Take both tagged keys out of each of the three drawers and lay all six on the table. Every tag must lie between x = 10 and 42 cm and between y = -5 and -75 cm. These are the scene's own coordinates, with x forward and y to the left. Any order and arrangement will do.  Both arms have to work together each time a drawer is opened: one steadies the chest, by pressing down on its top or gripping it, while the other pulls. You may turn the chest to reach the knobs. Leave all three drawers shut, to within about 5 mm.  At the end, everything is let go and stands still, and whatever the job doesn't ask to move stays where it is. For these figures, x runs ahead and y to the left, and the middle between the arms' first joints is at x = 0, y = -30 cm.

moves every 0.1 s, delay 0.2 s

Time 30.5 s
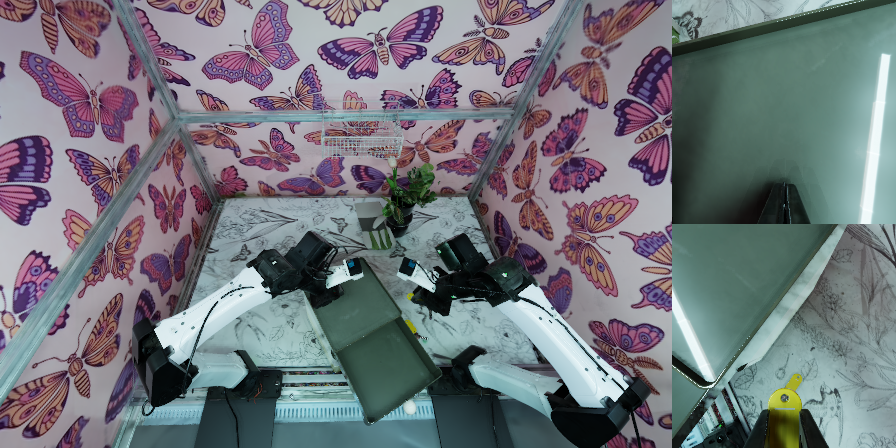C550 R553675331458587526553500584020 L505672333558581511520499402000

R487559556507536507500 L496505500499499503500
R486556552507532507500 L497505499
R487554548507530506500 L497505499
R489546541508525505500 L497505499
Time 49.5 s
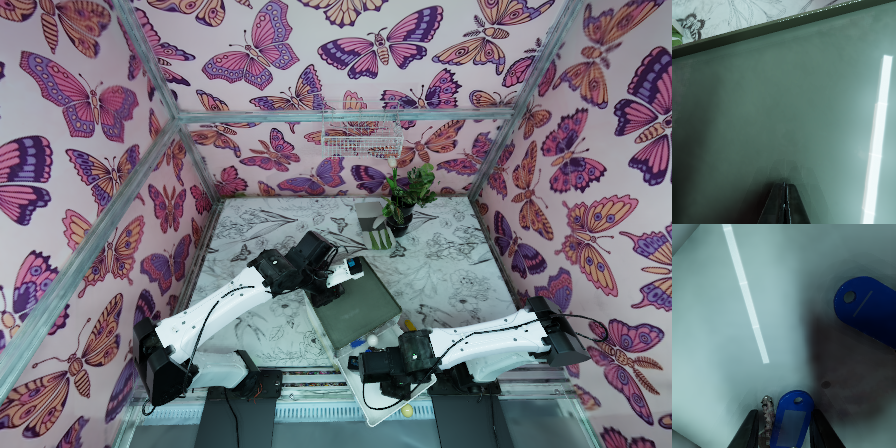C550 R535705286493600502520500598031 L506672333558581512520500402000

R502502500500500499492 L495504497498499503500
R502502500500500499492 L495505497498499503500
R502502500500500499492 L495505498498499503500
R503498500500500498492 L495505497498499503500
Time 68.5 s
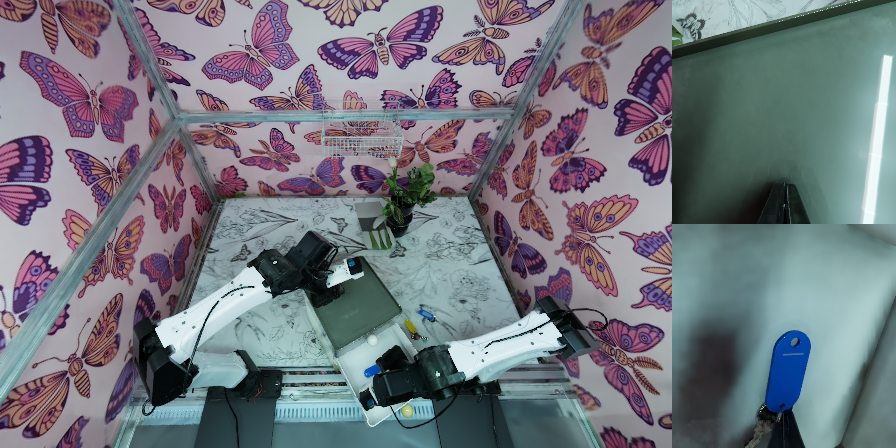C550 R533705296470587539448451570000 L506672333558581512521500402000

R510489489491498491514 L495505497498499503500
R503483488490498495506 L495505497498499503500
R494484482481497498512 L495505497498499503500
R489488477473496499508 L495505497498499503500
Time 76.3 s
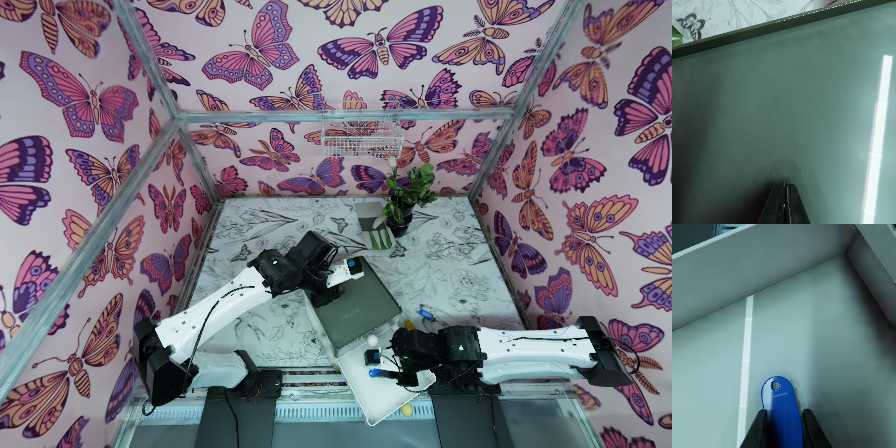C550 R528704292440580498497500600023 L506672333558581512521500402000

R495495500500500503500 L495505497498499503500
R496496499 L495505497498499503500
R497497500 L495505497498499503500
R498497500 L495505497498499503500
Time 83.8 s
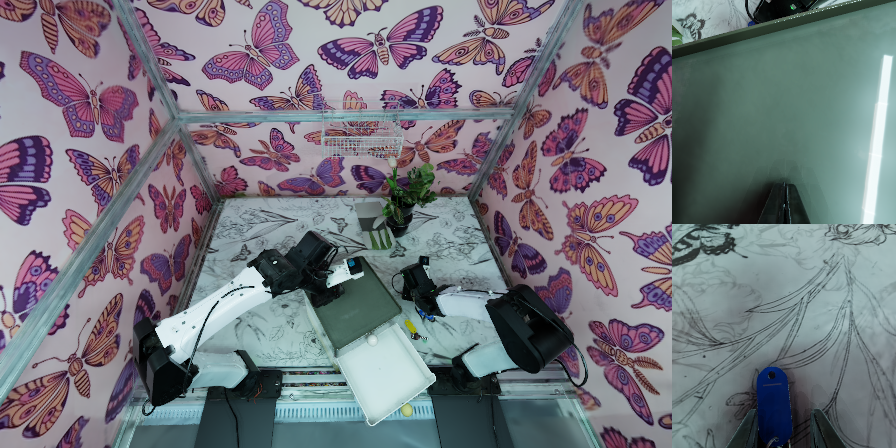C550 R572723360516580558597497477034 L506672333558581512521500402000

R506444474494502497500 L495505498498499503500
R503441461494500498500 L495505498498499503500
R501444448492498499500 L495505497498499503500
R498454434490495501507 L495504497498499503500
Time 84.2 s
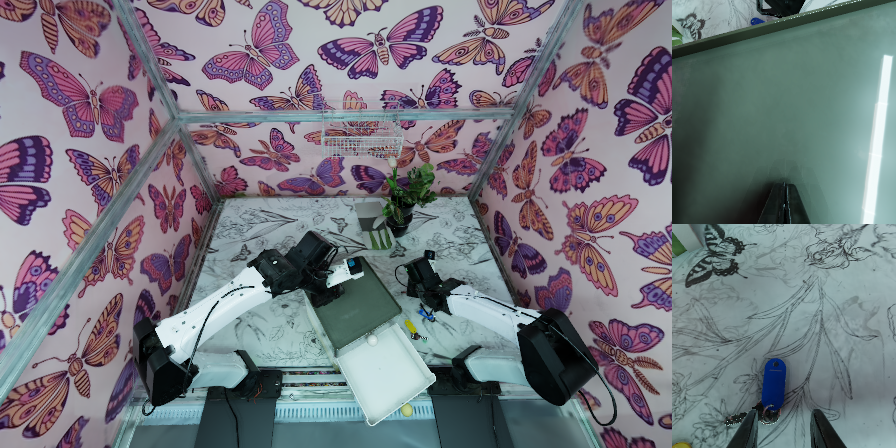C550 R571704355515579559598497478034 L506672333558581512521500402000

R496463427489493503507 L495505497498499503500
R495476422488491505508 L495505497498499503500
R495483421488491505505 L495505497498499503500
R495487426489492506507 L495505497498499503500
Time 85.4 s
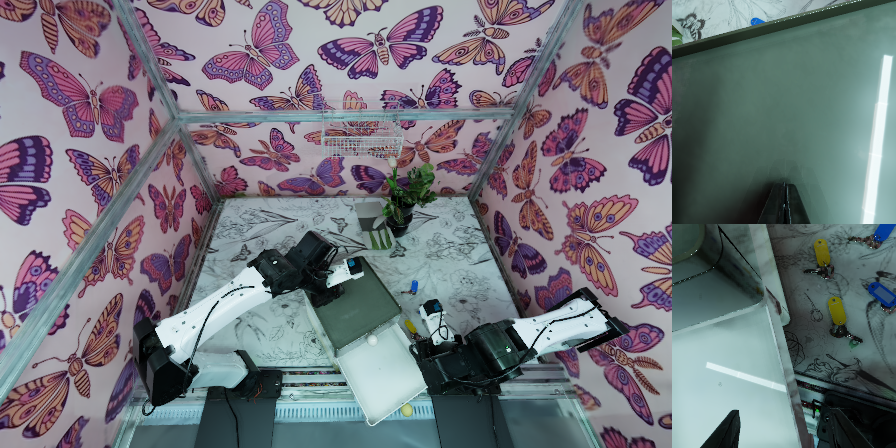C550 R551682292468587537593522530059 L506672333558581512521500402000

R488495434494489502505 L495505498498499503500
R491511441497491496505 L495504497498499503500
R492523446499494491500 L495505497498499503500
R497537459502496484500 L495505497498499503500
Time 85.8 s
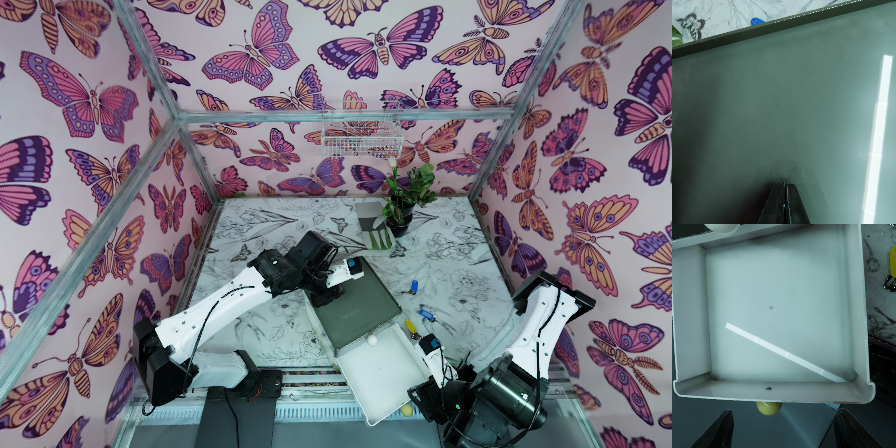C550 R547682273462588528587523544066 L506672333558581512521500402000

R500543468505498481500 L495504497498499503500
R497535488505498484500 L495505497498499503500
R493527506505498488500 L495505497498499503500
R488512526507499496500 L495505497498499503500
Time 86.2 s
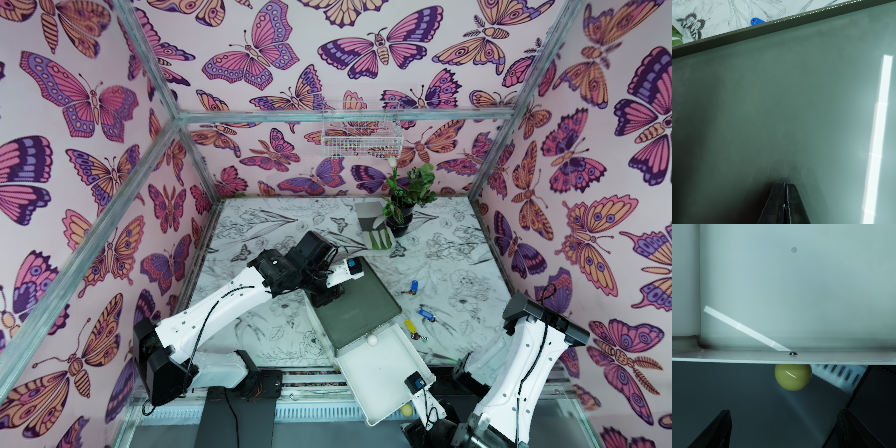C550 R543696262475591534588506548067 L506672333558581512521500402000

R486504537510499500500 L495505497498499503500
R482497543518499507500 L495505498498499503500
R478492546525499513500 L495505498498499503500
R476489547530498517500 L495505497498499503500
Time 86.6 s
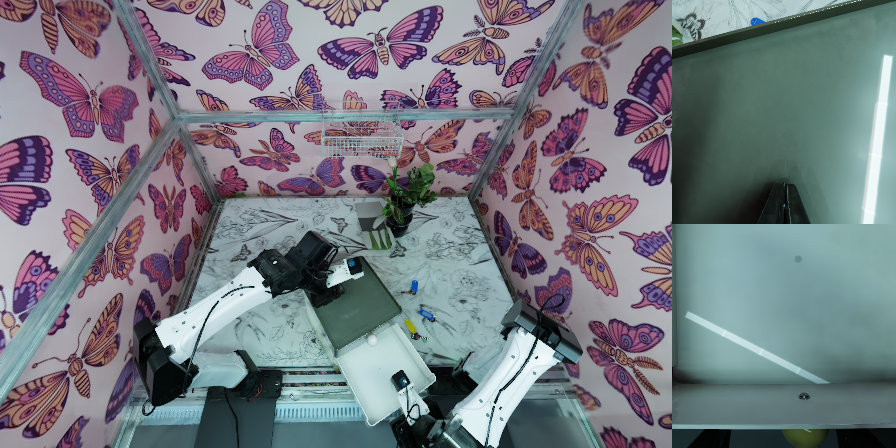C550 R538701270477589540589502546067 L506672333558581512521500402000

R474487548532499518500 L495505497498499503500
R472487549534499518500 L495505497498499503500
R471486547534499518500 L495504497498499503500
R473487545533499517500 L495505497498499503500
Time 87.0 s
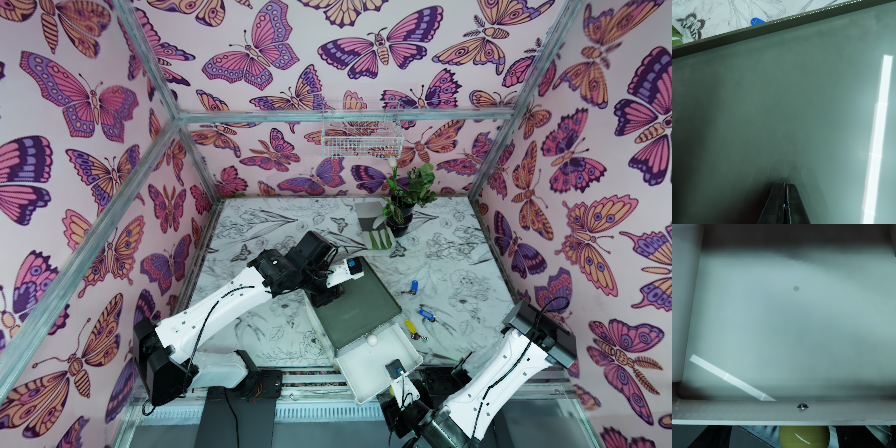C550 R531701285464568564589504546067 L506672333558581512521500402000

R475487542532499515500 L495504497498499503500
R480488535526499511500 L495505497498499503500
R484490529521499507500 L495505497498499503500
R486490521515498505500 L495505498498499503500
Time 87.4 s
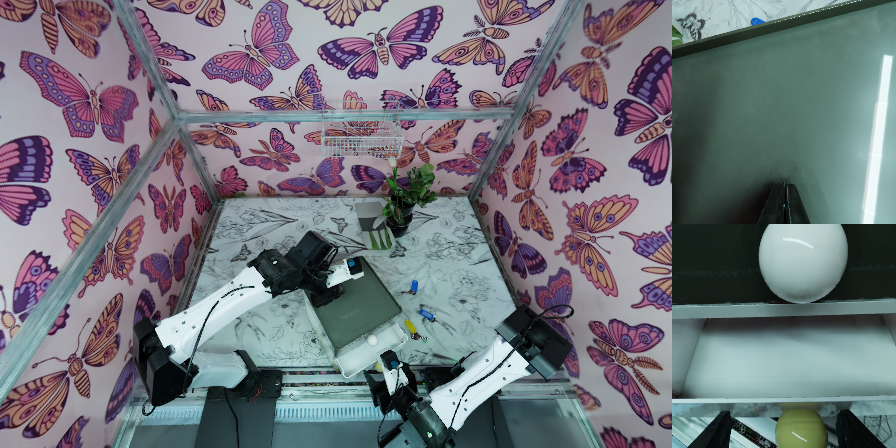C550 R525701298458544579589502546067 L506672333558581512521500402000

R488491517511499504500 L495504498498499503500
R492491515509499503500 L495505497498499503500
R496491514507500502500 L495505497498500503500
R499492510506500501500 L495505497498499503500
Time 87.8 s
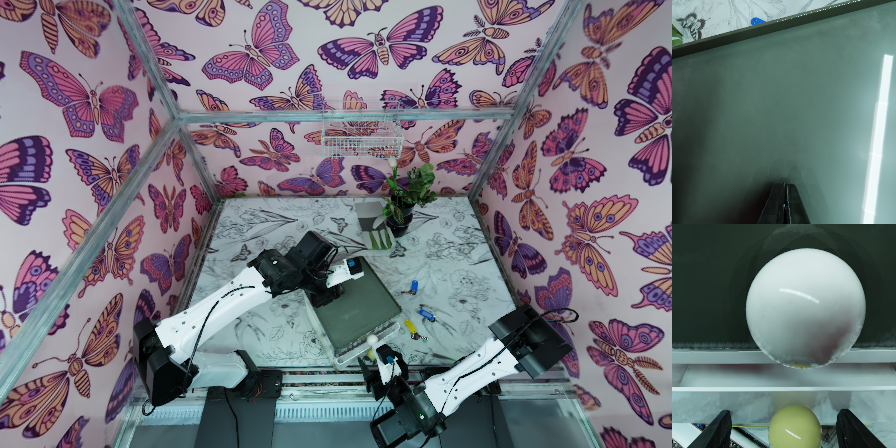C550 R522701304456536582588501547067 L506672333558581512521500402000

R499492506505500501500 L496504497498499502500
R499493503504500500500 L496504497498500502500
R500494503503501500500 L496504497498500502500
R501494503503501500500 L496505496498500502500
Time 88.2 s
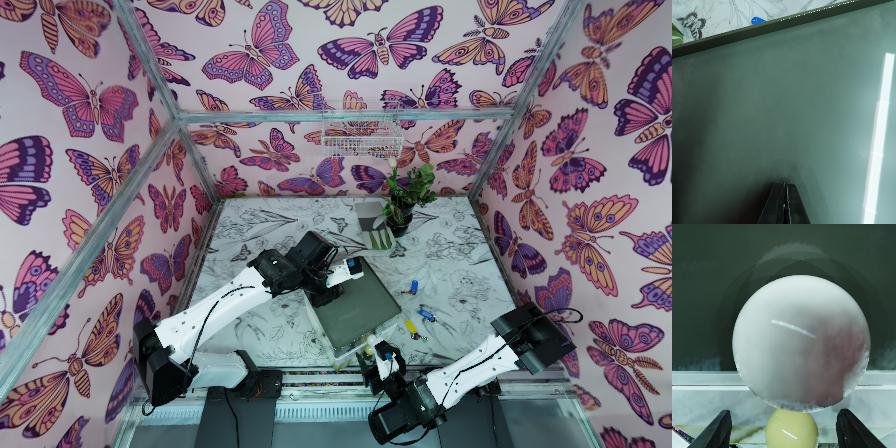C550 R522700305455534583588500547067 L506672333558581513521501402000

R502494503 L497504496498500502500
R501495502 L496504496498500502500
R501496502 L496504496498500502500
R501497501 L496504496498500502500
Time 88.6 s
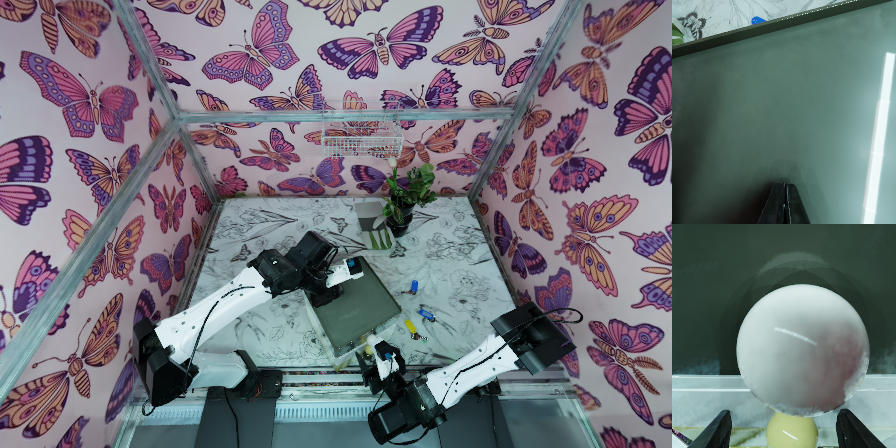C550 R522700306456532584588500547067 L506672333558581513521501402000

R501498501 L497504496498500502500
L497504496498500502500
L497504496498500502500
L496504497498500502500
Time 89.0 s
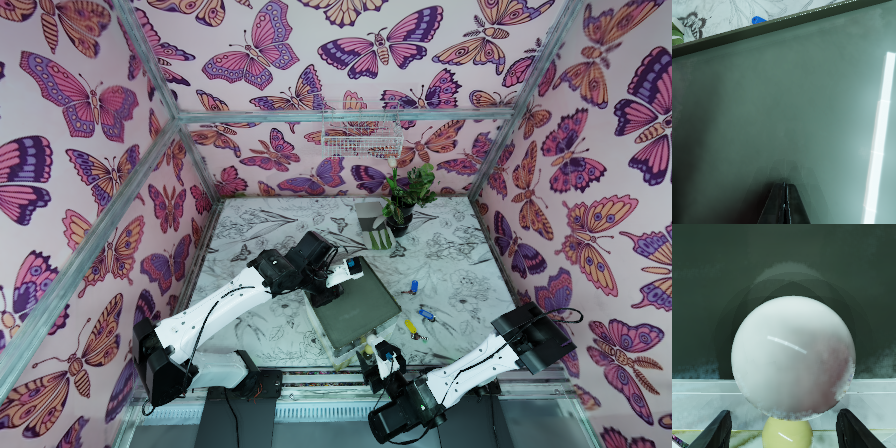C550 R522699306456532584588499547067 L505672333558581513521501402000

L496504497498500502500
R507503494497502499500 L496504497498500502500
R515507489495503499500 L497504496498500502500
R515515480492502499500 L497504496498500502500
R515525473491501498500 L497504496498500502500
R509539478490500498495 L496504497498500502500
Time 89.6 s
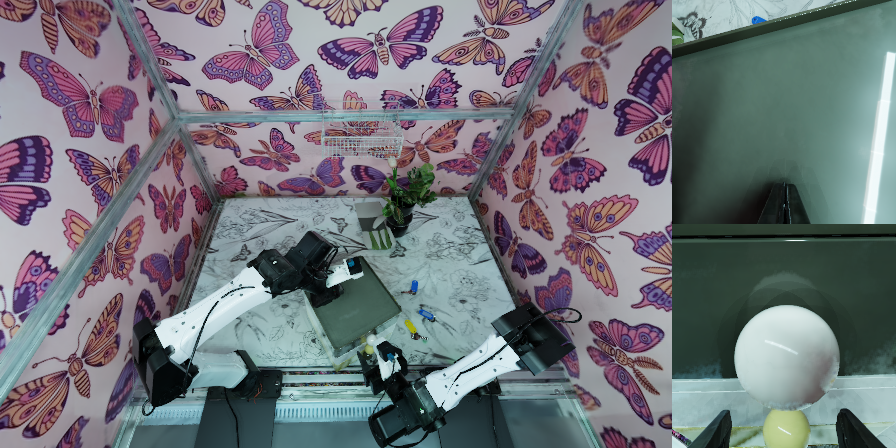C550 R524699302456533584589501546067 L505672333558581513521501402000

R502548483490500499495 L496504497498500502500
R499547496495500501494 L497504496498500502500
R495544503499499502500 L497504496498500502500
R494532510503500503500 L497504496498500502500
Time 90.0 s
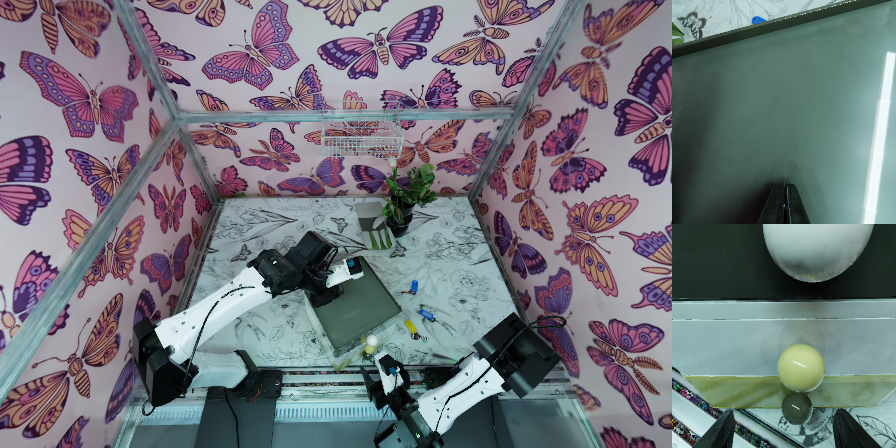C550 R524710298456536582588501547061 L505672333558581513521501402000

R492520514506500503500 L496504497498500502500
R493510511505499502495 L496504497498500502500
R496507508503499500495 L497504496498500502500
R497506505501499500492 L497504496498500502500
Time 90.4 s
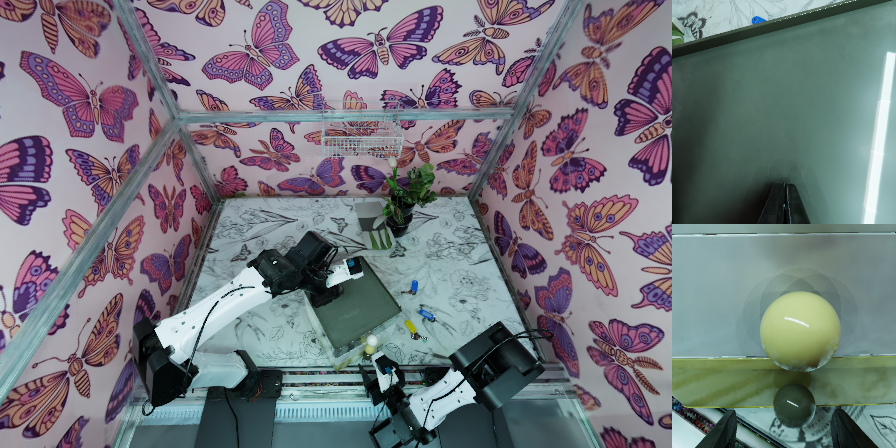C550 R523716303456532584589500546057 L505672333558581513521501402000

R499505506501499499492 L497504496498500502500
R502506505501499499492 L496504497498500502500
R503505503500499499492 L496504497498500502500
R502503500499499500492 L496504497498500502500
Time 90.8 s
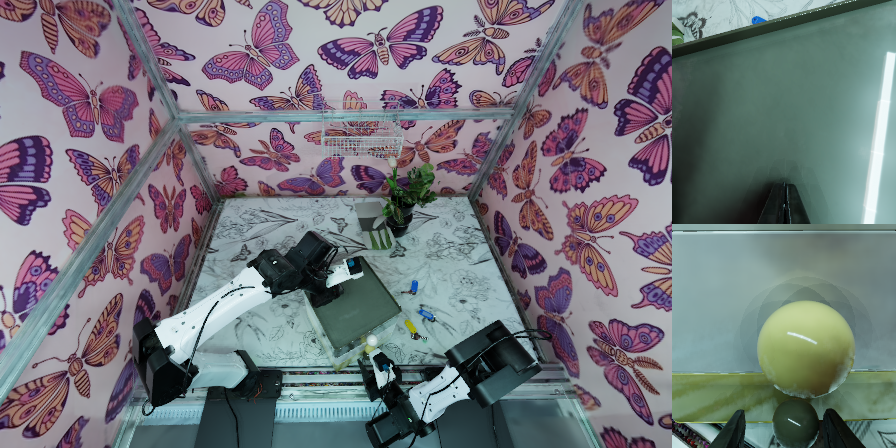C550 R522716305457531584589499546046 L505672333558581513521501402000

R502503500499499500492 L497504496498500502500
R503503500499500500492 L497504496498500502500
R503504500499500500492 L497504496498500502500
R502504500499500500492 L496504497498500502500
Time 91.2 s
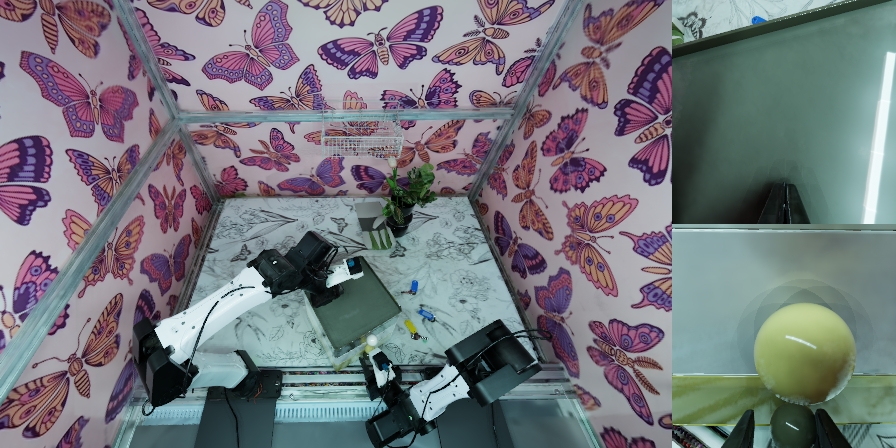C550 R522716305456531584589498546034 L505672333558581513521501402000

R501504499499500501492 L496504497498500502500
R499503498498500501492 L497504496498500502500
R499503498498500501492 L497504496498500502500
R499503499498500501495 L497504496498500502500
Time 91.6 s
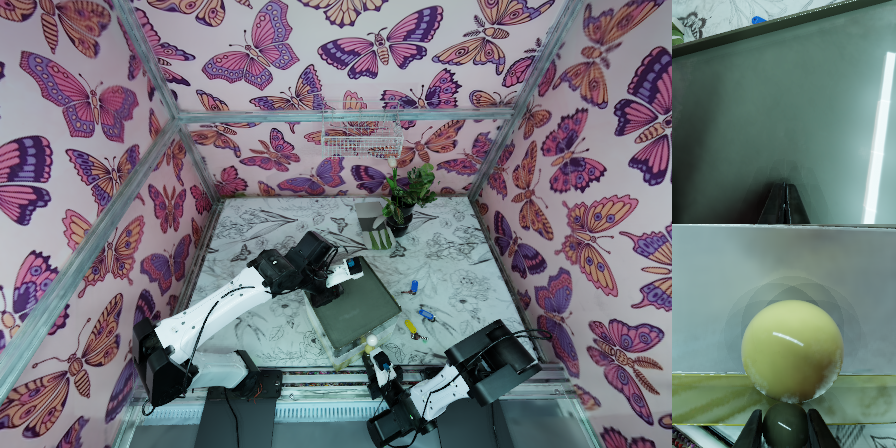C550 R523716305457531585589497546029 L505672333558581513521501402000

R499503499498500501495 L496504497498500502500
R500503499499500500506 L496504497498500502500
R500503499 L496504497498500502500
R500503499 L497504496498500502500
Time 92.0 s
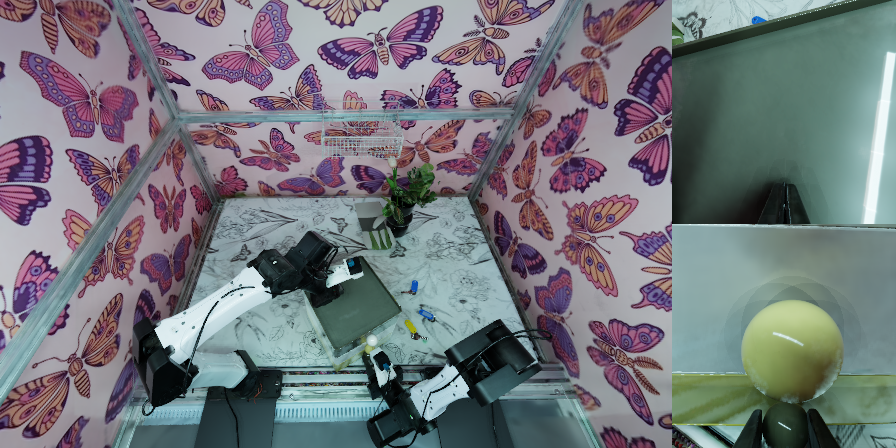C550 R523716305457531585589497546029 L505672333558581513521501402000

R500503500 L497504496498500502500
R500503499 L497504496498500502500
R500503499 L496504497498500502500
R500503499 L496504497498500502500
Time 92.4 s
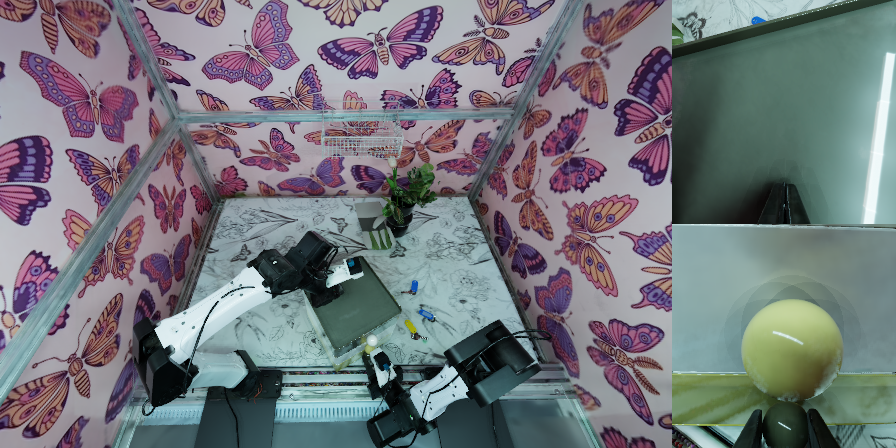C550 R523716305457530585589498546029 L506672333558581513521501402000

R500502499 L496504497498500502500
R500502499 L496504496498500502500
R507505496494501496500 L496504496498500502500
R515508492490502492500 L496505496498500502500
R520508486486503489500 L496505496498500503500
R524509481482502486500 L496505496498500503500
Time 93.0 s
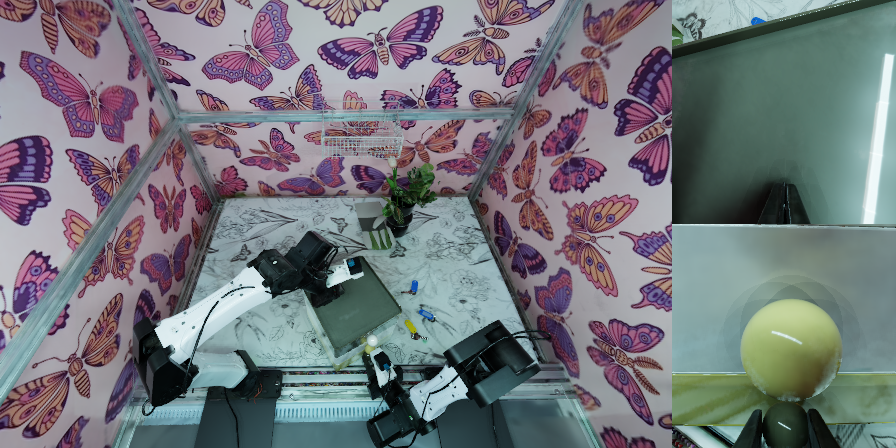C550 R524716304458533584589499545029 L506672333558581513521500402000

R529510473477503482500 L496505496498500503500
R532510466473503480500 L496505497498499503500
R535510460470502478500 L495504497498499503500
R536510455468502477500 L495505497498499503500
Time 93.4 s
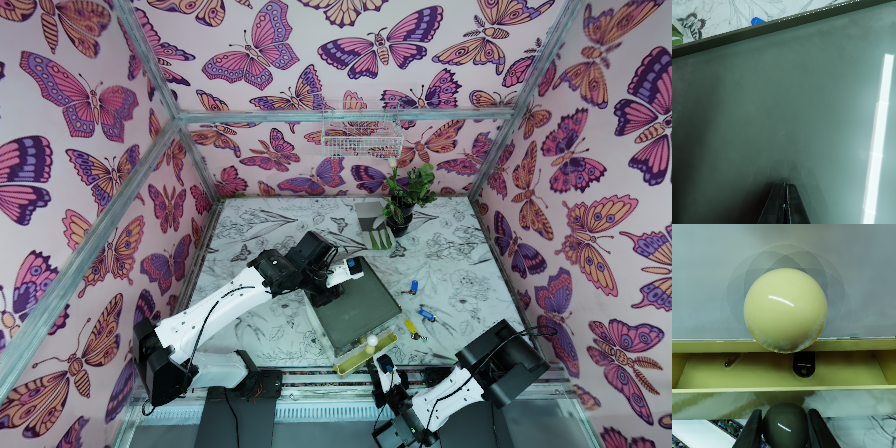C550 R527717297461548578589499545029 L506672333558581513521500402000

R536509452468502477500 L495504497498499503500
R537508446466500476500 L495504497498499503500
R537507448467499477500 L496504497498500502500
R536506451469499478500 L497504497498500502500
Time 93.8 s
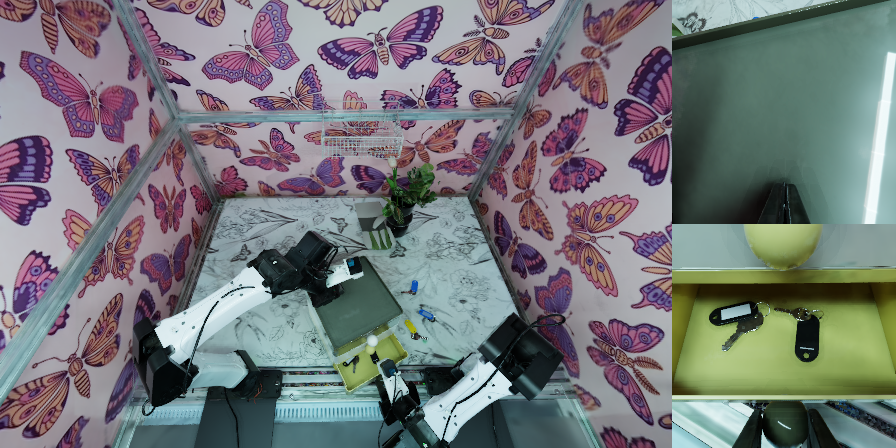C550 R533717283470575559590501544029 L505672333557581513521501402000

R530504457476498483500 L497505497498500502500
R526502463482497486500 L497504497
R520502473488497489500 L497504498
R516502481491497491500 L497504498
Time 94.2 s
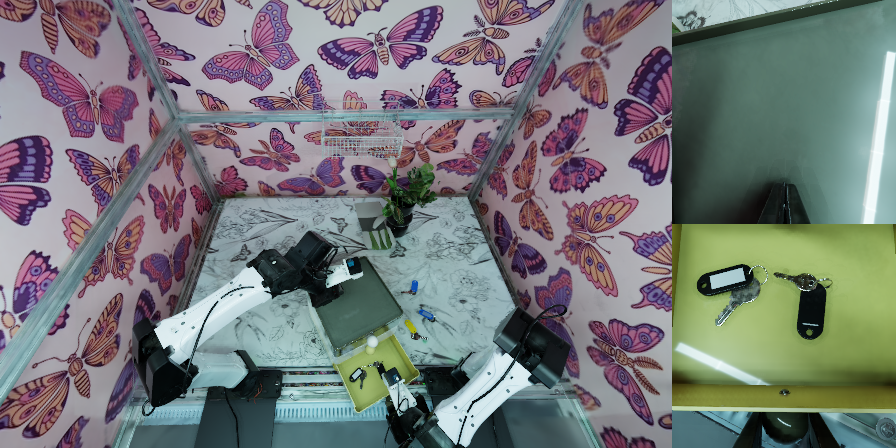C550 R538717274476586545590502544029 L505672333558581512521500402000

R514502486493497492515 L497504498
R513502488494497492515 L497504498
R510499492496497494510 L497504498
R504495501501497497500 L497504498
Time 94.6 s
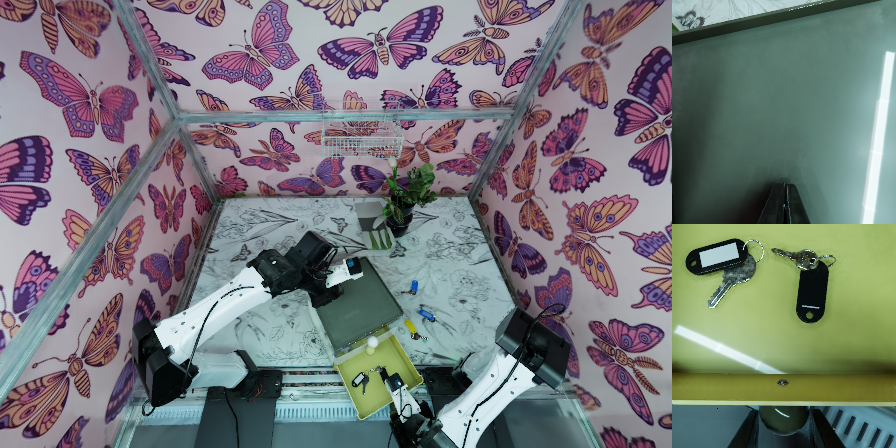C550 R541719268482592535590501544043 L505672333558581512521500402000

R501494505503497499500 L497504498
R500493506504497500500 L497504499
R500494506504497500500 L497504499
R499494505503498501500 L497504498
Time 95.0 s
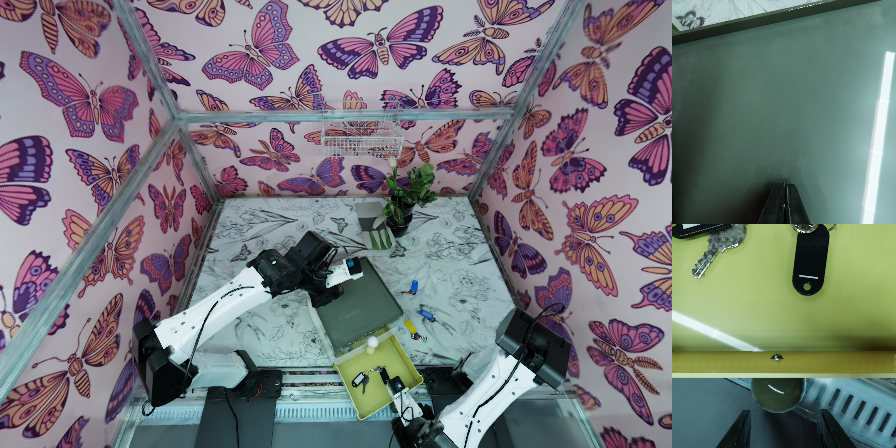C550 R543719267484593534590499544043 L505672333558581512521500402000

R498496504502498502500 L497504498
R497497503502499502500 L497504498
R498499502 L497504498
R499500502 L498504498
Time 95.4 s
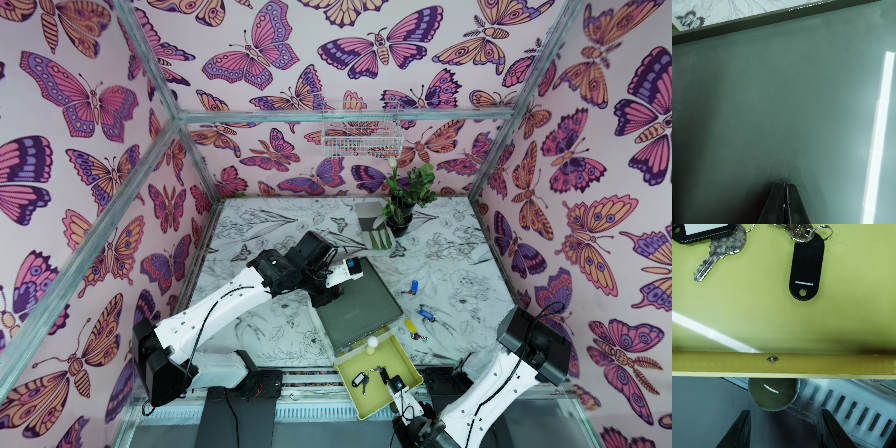C550 R542718268483592535589499546043 L505672333558581512521500402000

L498504498
L497504498
L497504498
L497504498
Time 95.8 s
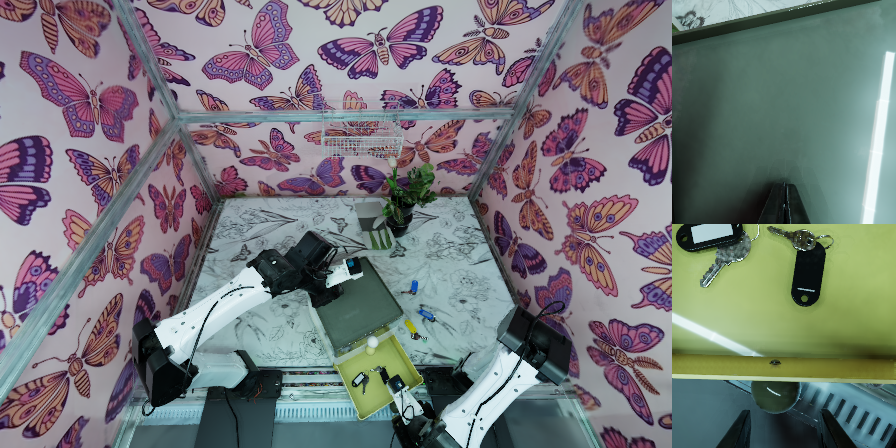C550 R542717268482591536589499546043 L505672333558581512521500402000

R495502502500499500500 L497504498
R489503504 L497504498
R488504507 L497504498
R488504508 L497504498
R490503508 L497504498
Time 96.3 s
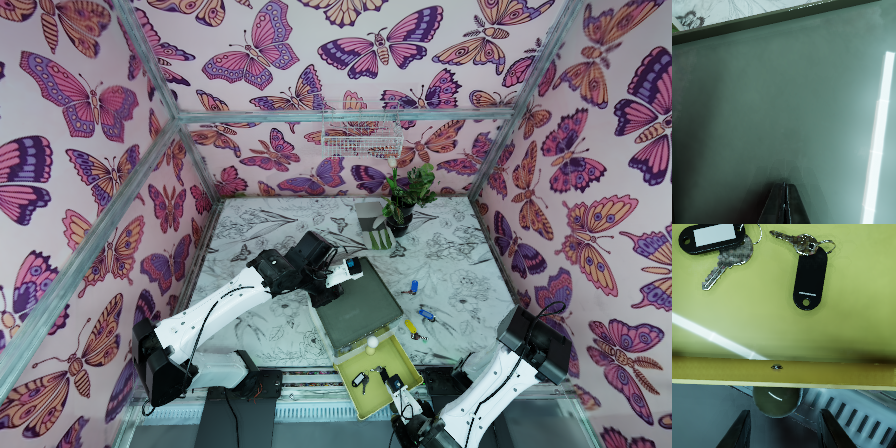C550 R540718270483591537588498547043 L505672333558581512521500402000

R493503509499500500500 L497504498
R495503506499500500495 L497504498
R497503503499500501495 L497504498
R499503501499500501492 L497504498
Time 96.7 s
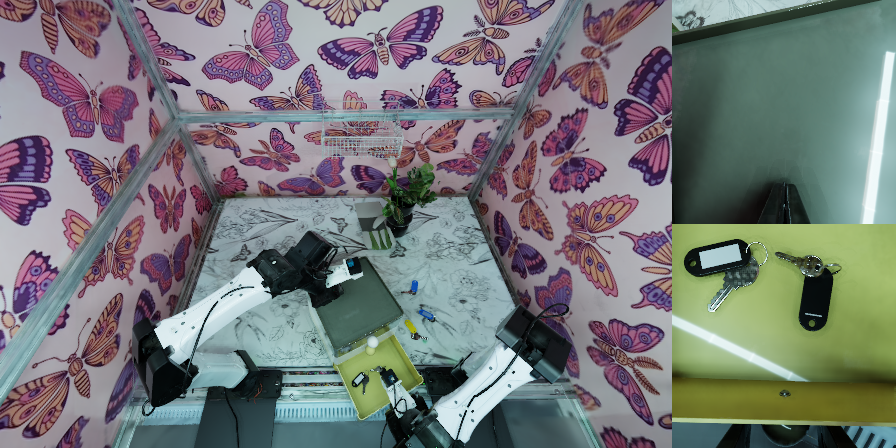C550 R539718272483591537589497546040 L505672333558581512521500402000

R499503501499500501492 L497504498
R499503501499500501492 L497504498
R499503501499500501492 L497504498
R499502500499501501492 L497504498
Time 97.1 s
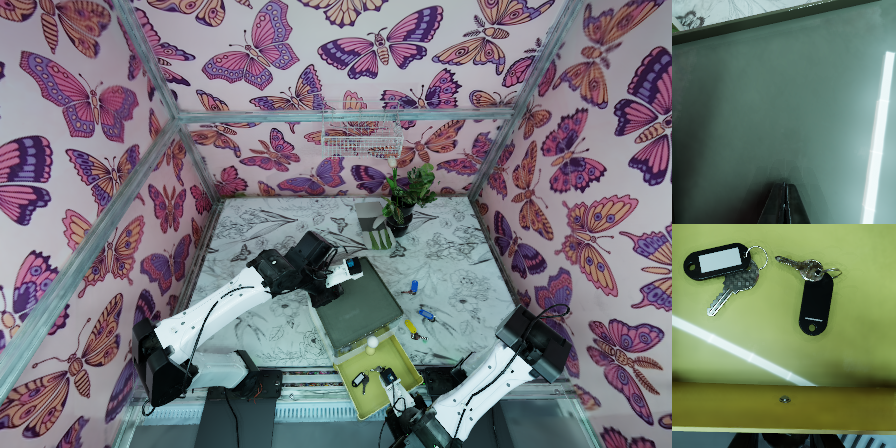C550 R539718272483591537588497547031 L505672333558581512521500402000

R499501501499501501492 L497504498
R499501501500501500495 L498504498
R499501500500501500495 L497504498
R499501500500501500506 L497504498
